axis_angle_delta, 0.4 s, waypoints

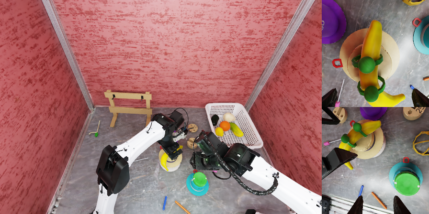R 218 -88 224, 37 29 -89, 10 -96 -27, 35. L 308 21 157, 6 -16 -98, -81 -58 4, 91. Camera -97 72 888, 69 0 -72, 1 -100 2

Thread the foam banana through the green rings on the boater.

right position: -0.4 -0.7 -0.3; rotation: -0.95 0.02 0.31 1.1; gripper: 3.6
left position: 1.1 -0.7 -1.4; rotation: 0.91 0.00 -0.41 5.1
